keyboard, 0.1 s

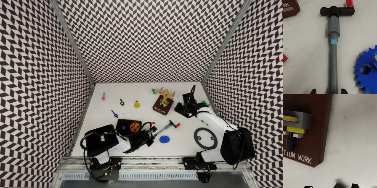R 262 767 456, -20 86 46, 87 38 -33, 40. L 80 844 301, 70 50 51, 58 2 -82, 25. Camera 881, -1 78 63, 100 2 0

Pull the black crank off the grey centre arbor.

R> a5 f3 s5 k3 e3
